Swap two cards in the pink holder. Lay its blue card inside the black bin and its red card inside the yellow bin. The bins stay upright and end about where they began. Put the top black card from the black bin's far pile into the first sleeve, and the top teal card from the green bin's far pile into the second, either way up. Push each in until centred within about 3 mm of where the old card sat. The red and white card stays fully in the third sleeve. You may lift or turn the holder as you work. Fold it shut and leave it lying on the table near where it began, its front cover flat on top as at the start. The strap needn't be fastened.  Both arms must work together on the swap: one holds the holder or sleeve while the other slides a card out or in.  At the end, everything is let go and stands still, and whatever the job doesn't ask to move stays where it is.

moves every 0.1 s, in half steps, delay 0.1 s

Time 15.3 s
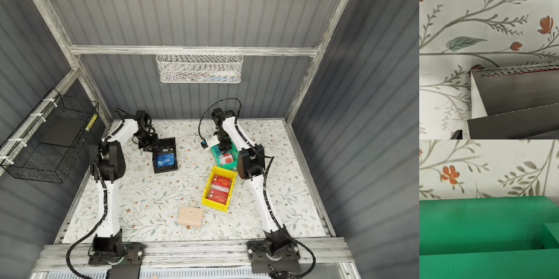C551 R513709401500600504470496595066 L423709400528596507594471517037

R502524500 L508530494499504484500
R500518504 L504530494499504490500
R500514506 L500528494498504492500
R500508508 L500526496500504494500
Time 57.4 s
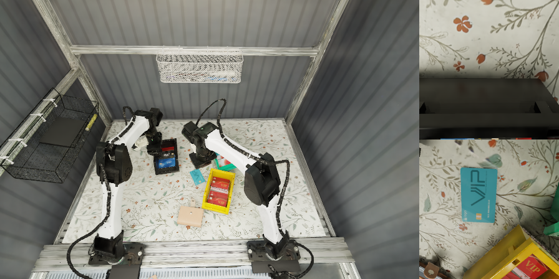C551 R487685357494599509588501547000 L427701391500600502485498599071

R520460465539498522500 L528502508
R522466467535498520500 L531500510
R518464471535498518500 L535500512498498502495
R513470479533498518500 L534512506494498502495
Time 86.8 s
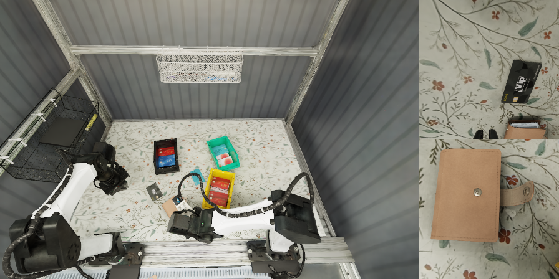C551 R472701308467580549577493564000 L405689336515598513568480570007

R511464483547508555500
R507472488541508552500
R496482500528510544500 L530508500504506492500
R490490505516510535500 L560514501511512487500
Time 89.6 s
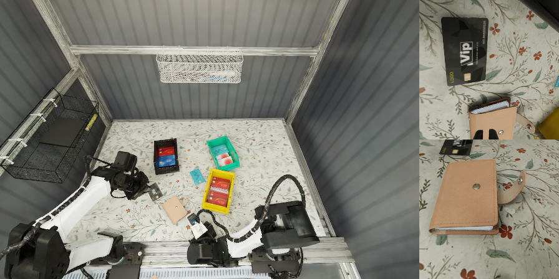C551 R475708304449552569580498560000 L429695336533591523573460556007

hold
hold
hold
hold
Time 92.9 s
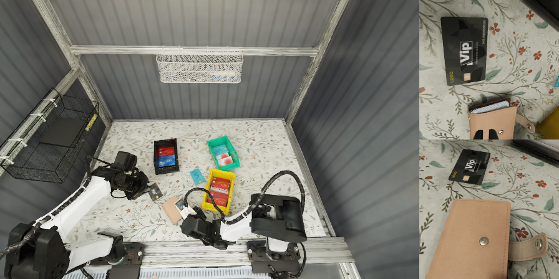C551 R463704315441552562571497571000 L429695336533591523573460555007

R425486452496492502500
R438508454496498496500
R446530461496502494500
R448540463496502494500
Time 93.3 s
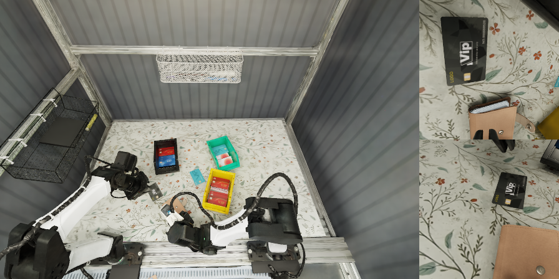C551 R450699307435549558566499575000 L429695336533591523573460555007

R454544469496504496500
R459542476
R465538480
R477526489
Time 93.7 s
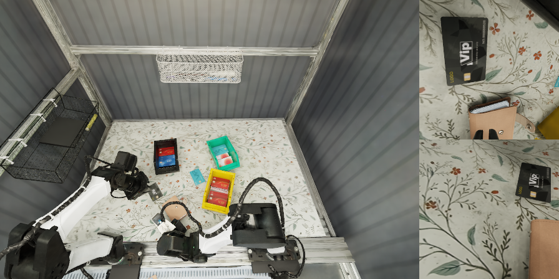C551 R444705302436551558566497575000 L429695336533591523573460555007

R480524493
R482524495
R478526493
R478526491
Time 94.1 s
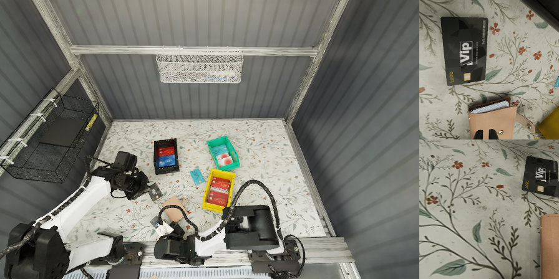C551 R442708301438552558567496574000 L429695336533591523573460555007

R476522491498502506500
R476518493498502506500
R476518493498502506500
R478512495496502506500
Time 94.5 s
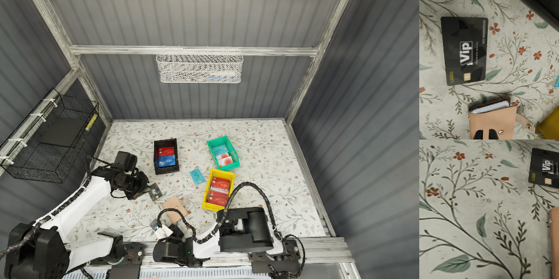C551 R441712300438553558567495574000 L429695336533591523573460555007

R480508497496502506500
R482506497496502506500
R484508497498500506500
R486508497
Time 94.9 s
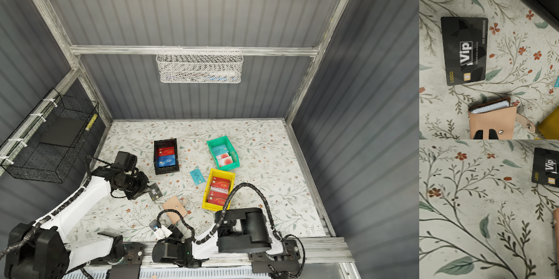C551 R441712300438552558567496574000 L429695336533591523573460555007

R486510497
R488508497
R490502497
R494498498
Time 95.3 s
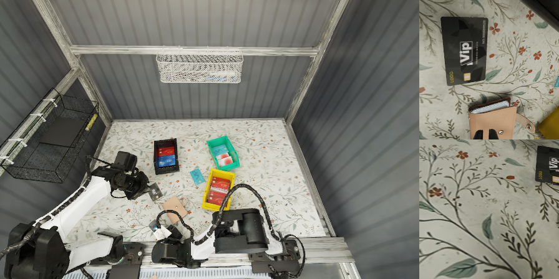C551 R439713300438552558567497574000 L429695336533591523573460555007

hold
hold
hold
hold
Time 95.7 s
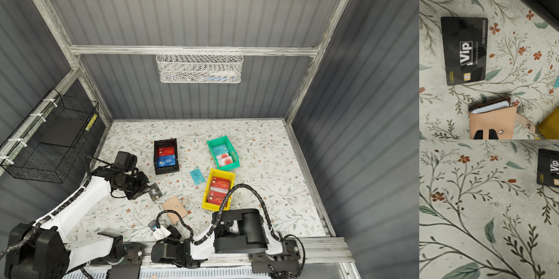C551 R439713299437551558567499574000 L429695336533591523573460555007

R519486489498504498500
R539470480498506498500
R567468490500512498500
R592464509502516500500
R577474522502516498500
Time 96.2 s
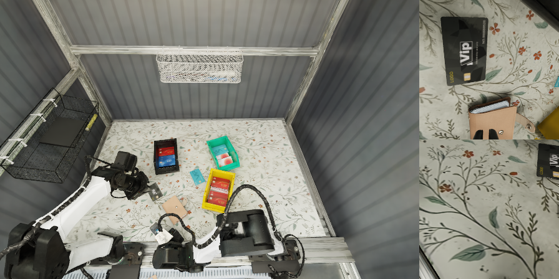C551 R443710296437552558568500574000 L429695336533591523573460555007

R580488531502518496500
R584492533502518498500
R578494532504516496500
R580492535504516498500
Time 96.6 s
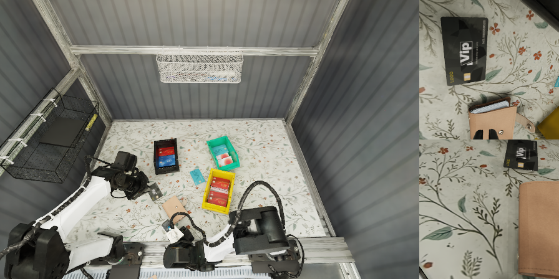C551 R454709298441552562572500569000 L429695336533591523573460555007

R576488534504516500500
R574490534502516500500
R562494540502514502500
R550500541504512502500
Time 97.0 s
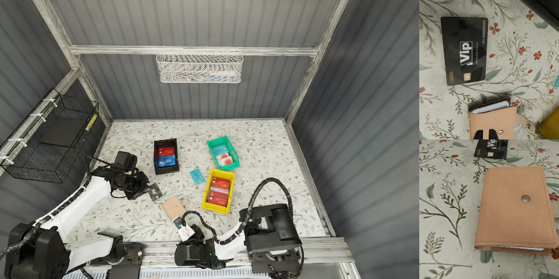C551 R463710301444553564575499566000 L429695336533591523573460555007

R546504541504510500500
R532504536504508500500
R518500531
R513502527
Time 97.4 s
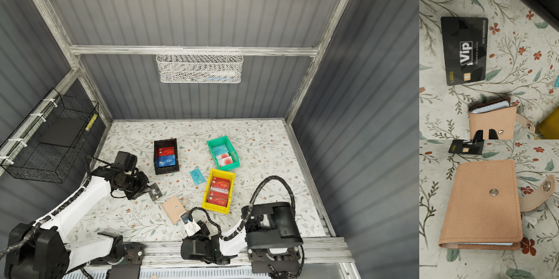C551 R469711306448552567578499562000 L429695336533591523573460555007

R513508525
R513512517
R511518515
R509520515
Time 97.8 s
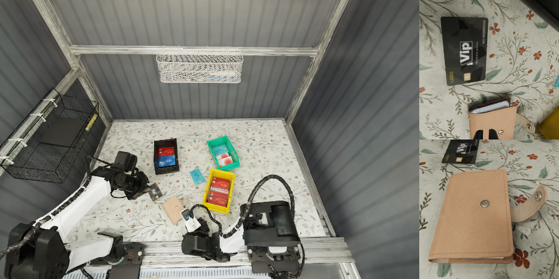C551 R468711309447550568579501561000 L429695336533591523573460555007

R509522517500498494500
R509518513
R510510509
R512508505
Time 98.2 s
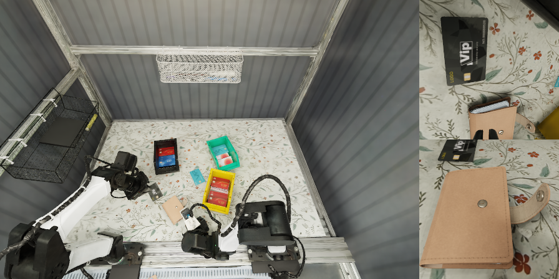C551 R468713310447551568579500561000 L429695336533591523573460555007

R514508505
R514508505
R516508505500498494500
R514508505
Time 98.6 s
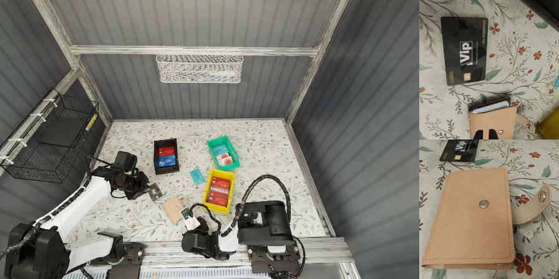C551 R468713310447551568579500561000 L429695336533591523573460555007

R508504502
hold
R498496500
R498496500
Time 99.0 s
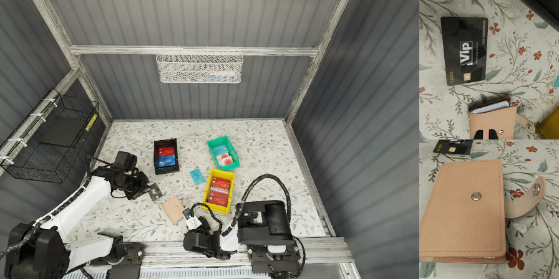C551 R470714311448552568578498562000 L429695336533591523573460555007

R498496500
R500496500
R500496500
hold
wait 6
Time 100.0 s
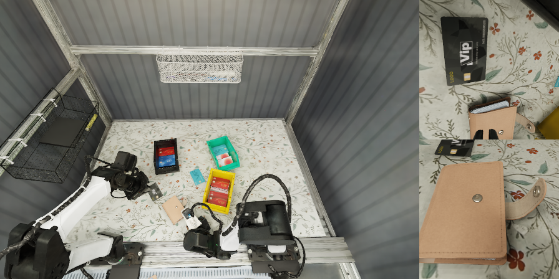C551 R469714311447552568578499562000 L429695336533591523573460555007

hold
R496500508
R491500514
R485500519
R481500519
R477500515
R475502511
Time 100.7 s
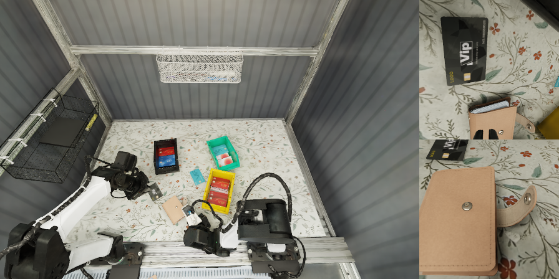C551 R469713314448552568579499561000 L429695336533591523573460555007

R480504505
R484508501
R484504499
R484500499
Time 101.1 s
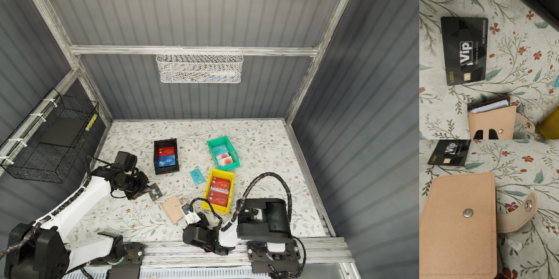C551 R468713315448551568579499561000 L429695336533591523573460555007

R482490499
R484482497
R482476495
R480468493
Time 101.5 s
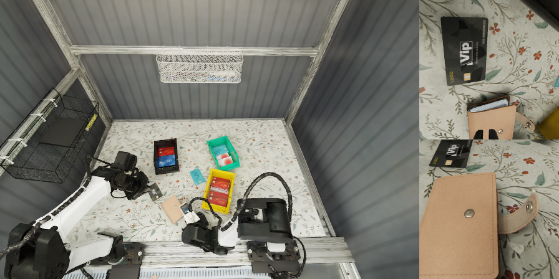C551 R467712315448552568579499561000 L429695336533591523573460555007

R478468491
R480470491
R481474487
R481476485
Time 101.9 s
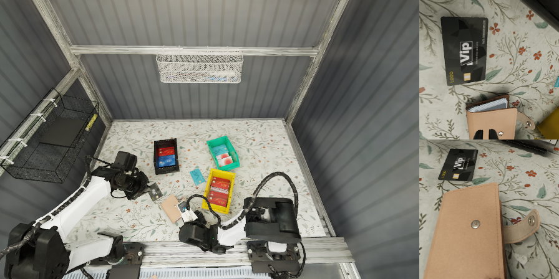C551 R465707314447551568579500562000 L429695336533591523573460555007

R481476485
R481476485
R490486495502492498500
R500494504502480498500
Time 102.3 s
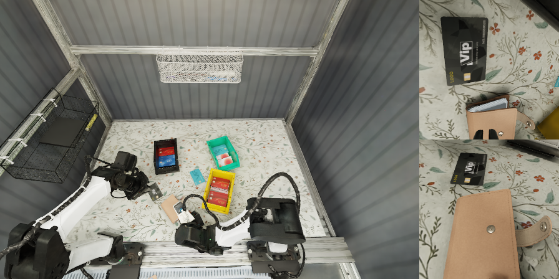C551 R462704312446552567578500563000 L429695336533591523573460555007

R501508518502472498500
R494516528502468498500
R463498508502474502500
R441480483502480504500
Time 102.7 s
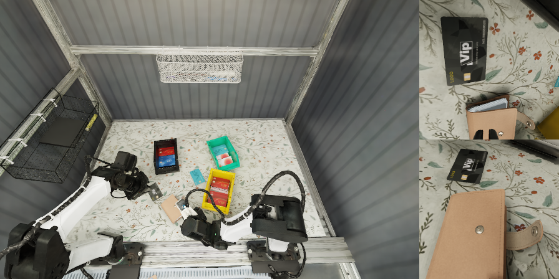C551 R465705316442553562573498569000 L429695336533591523573460555007

R428474462500486502500
R424474454500490500500
R435494452500494496500
R446516455501500490500
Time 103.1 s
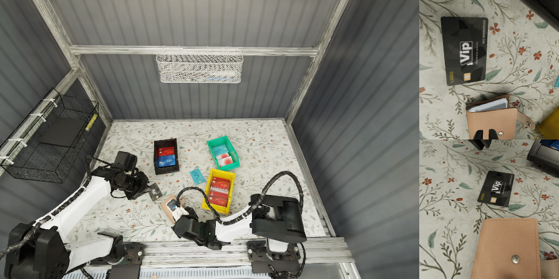C551 R454699312434549558567502574000 L429695336533591523573460555007

R452536459501502488500
R452540463501504490500
R458544470500506494500
R463544474500506496500
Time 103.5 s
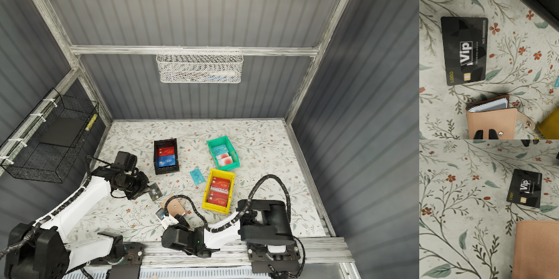C551 R446702305435551556565500576000 L429695336533591523573460555007

R471540480500506496500
R479528487
R482522491
R484524491
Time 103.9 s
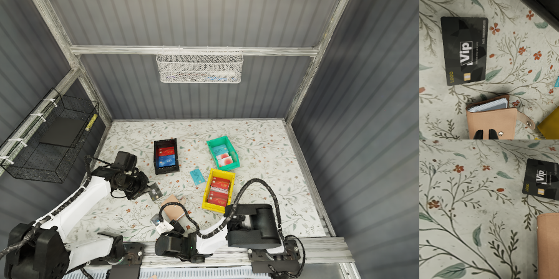C551 R442707302436552557566499575000 L429695336533591523573460555007

R484528491
R483528489
R482522491
R480518491
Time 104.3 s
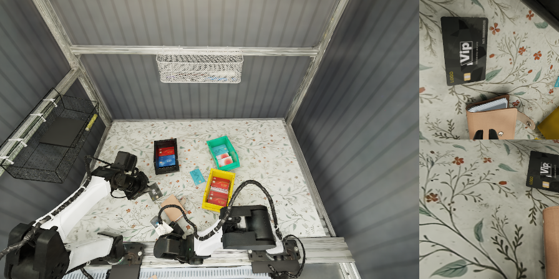C551 R442710301437553557566498575000 L429695336533591523573460555007

R480518491
R482516491
R484512493
R486508493
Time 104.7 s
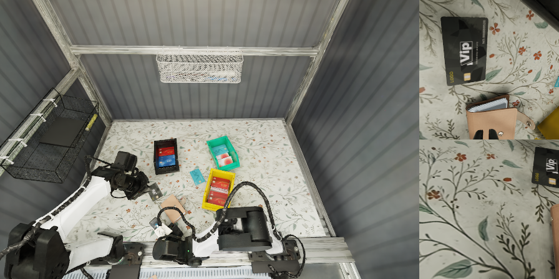C551 R440712300437553557566498575000 L429695336533591523573460555007

R488506495
R488506495
R490508495
R492508496
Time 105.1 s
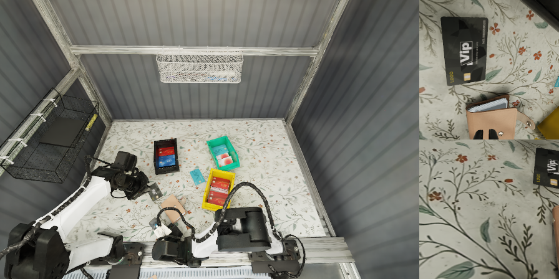C551 R440712300437553557567499574000 L429695336533591523573460555007

R496504498
hold
hold
hold
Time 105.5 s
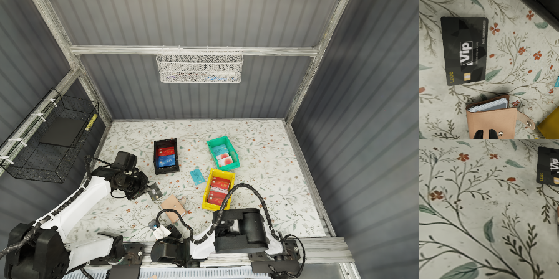C551 R439713300437552558567498574000 L429695336533591523573460555007

hold
hold
L506506502502518498493
L512510505502534498493
L518514505502548496500
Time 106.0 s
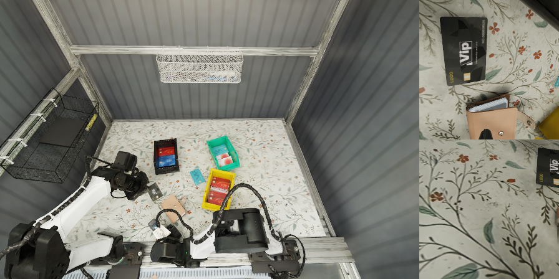C551 R439712300437552558567499574000 L429695336534591522574460553000

L522512507502556494500
L523504513506560492500
L525498517509562490500
L525500513509562490500
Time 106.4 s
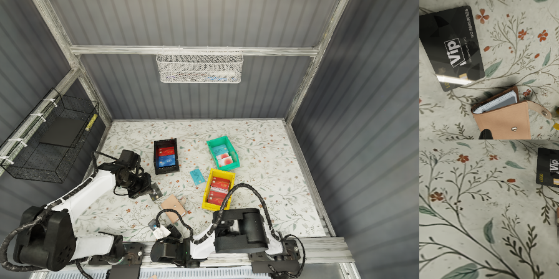C551 R439713300437552558567499574000 L432699337539591511585459534000

L524502507506562492500
L522504505504562492500
L522504505505562490500
L524504503503564490500
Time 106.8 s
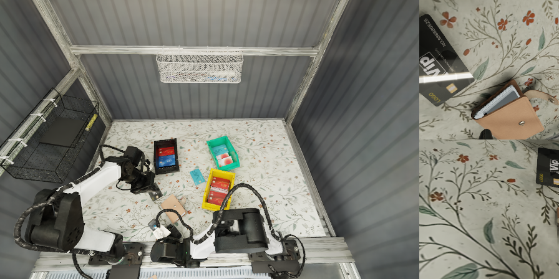C551 R439713300437552558567499574000 L435701338543590501590457509000

L524506499503564490500
L524504499503564490500
L524506495503564490500
R519482489502500502500 L524506495501564490500
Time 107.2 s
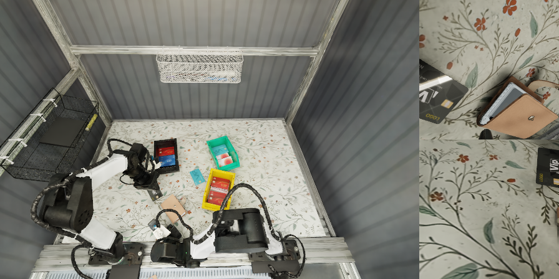C551 R439713300437552558567499574000 L437703340543589490588455483000

R537462480504500504500 L524506493499562490500
R565458488506504504500 L522506493499562490500
R584452505506510508500 L523508491497562490500
R565460518504512508500 L515504489496546492500
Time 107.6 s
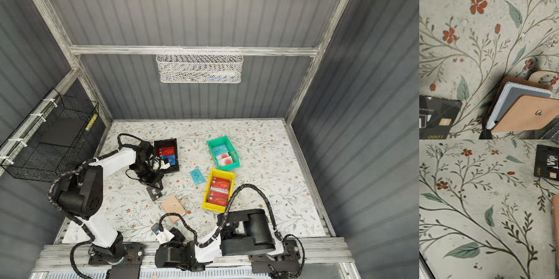C551 R444711296437551558566497575000 L440705341541589478578454457000

R569474528502516506500 L513504487496544492500
R572482532502516506500 L511504487496544494500
R570486530500514504500 L509504490494540494500
R574484534502516506500 L511514489494534496500
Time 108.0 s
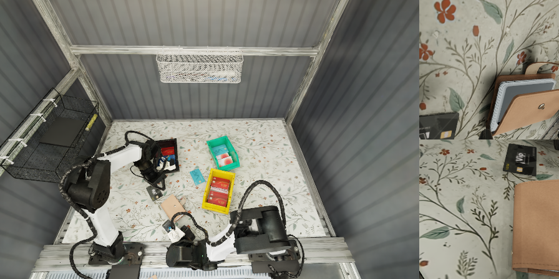C551 R455709299439550562570496572000 L443706341538588471565452442000

R572482536500516508500 L507518484494528498500
R570486538502516506500 L509516484494522498500
R556494543502514506500 L509524484494514500500
R540500542502512506500 L509528486494508500500
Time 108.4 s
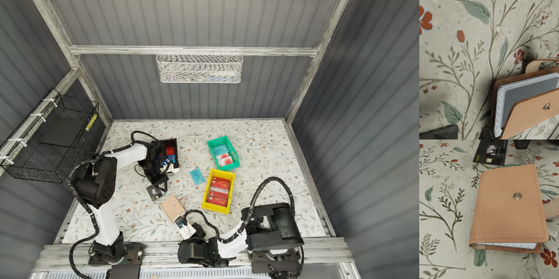C551 R465709302443550565573497568000 L444709340535587466557451434000

R534504540500510506500 L507528486496506500500
R520506533500506504500 L507532482494504500500
R511508527 L505530482494502500500
R505512522 L505528484494502500500
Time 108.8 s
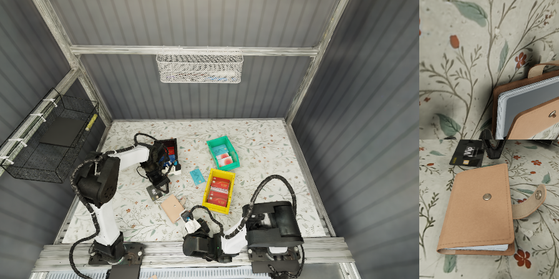C551 R468709308445549568577499563000 L445712339534587465555452432000

R507518518 L505526486494500500500
R509516513 L503520488492500500500
R505514512 L505520484492500500500
R503514512 L505520482492500500500
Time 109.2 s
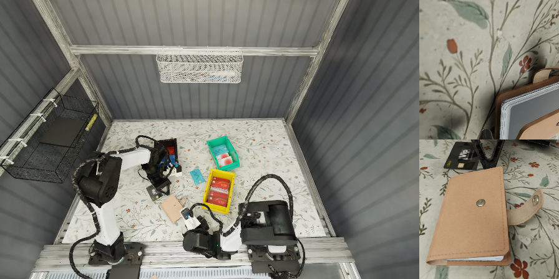C551 R468710310445548568578499563000 L446714339534588466555452431000

R501516514 L507520480492500500500
R501512512 L505516482492498500500
R502506508 L503512486492498500500
R500500504 L501510486492498500500
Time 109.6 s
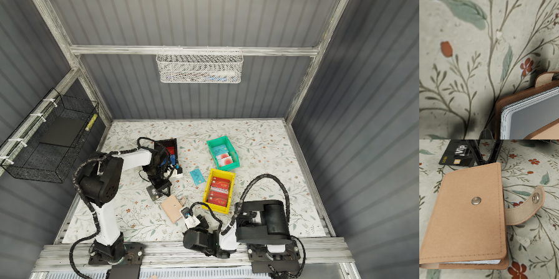C551 R468713312445549568578498563000 L447716338534588466554452431000

L501508488492498500500
R502500502 L501508486490498499500
R504500504 L501508486490500499500
R504500504 L501506486492500500500
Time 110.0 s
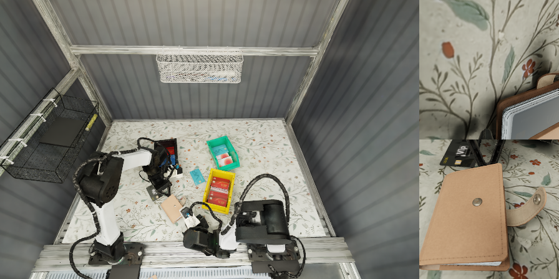C551 R467713312445549568577499564000 L447716338534588466555452431000

R504500502 L503502488492500500500
L503498490
R504500498 L502498494
R504500498 L502498496
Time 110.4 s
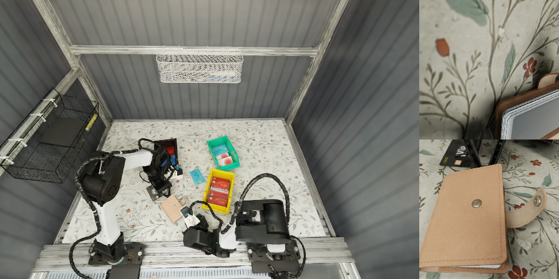C551 R467713313445549567577499564000 L447717337534587463555450433000

hold
hold
L500498502
L500498504
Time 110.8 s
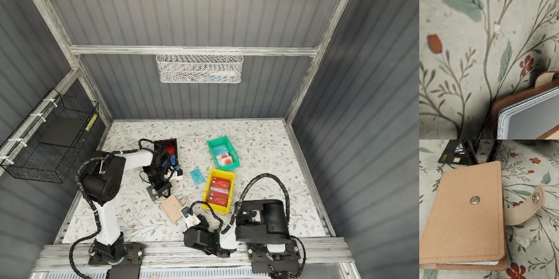C551 R468713312445549567577498564000 L447717336534586462555449434000

L500498504
L500498504
L502498506
L502498506
L500498504
hold
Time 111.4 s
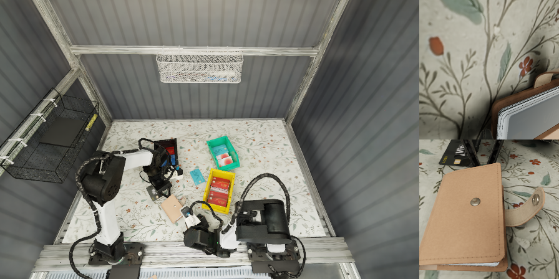C551 R468713312445549567577499564000 L447717336534586462555449433000

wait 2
R496502506 L500502498
R491504512 L502502494
R487504515 L504502492
R481504517 L505502490
R477500517 L504502492
R473498513 L502502494
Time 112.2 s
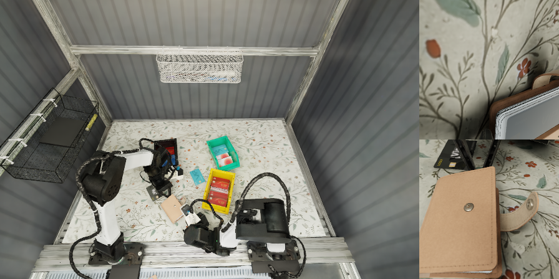C551 R467712314445549568578499563000 L447717336534586462555449434000

R473496511 L502502496
R475494509 L500502496
R476490507500492496500 L500502496
R478488505500488496500
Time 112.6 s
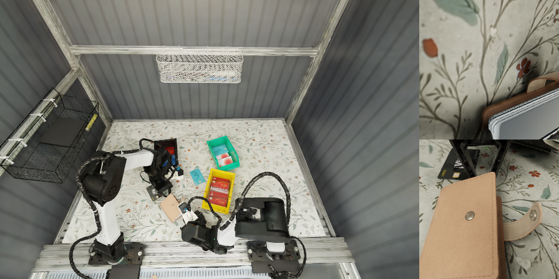C551 R465711316444548568577500563000 L447717336534586462555449434000

R476482501500484498500
R472476498500484500500
R472478496500484500500
R474480495500486500500
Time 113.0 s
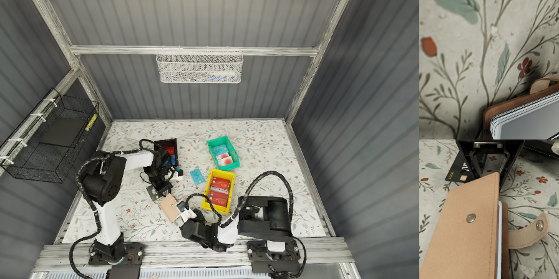C551 R463709316441549565574499568000 L447718335534586462555449434000

R474482495500486500500
R472480494500486500500
R474480497500488500500
R476484499500490502500
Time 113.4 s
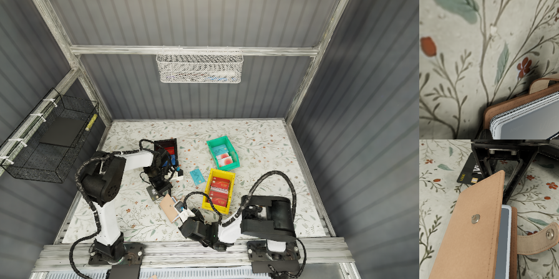C551 R461707315438549561570498572000 L447718335534586462555449434000

R482486499500494502500
R484490501
R486490501
R486490503
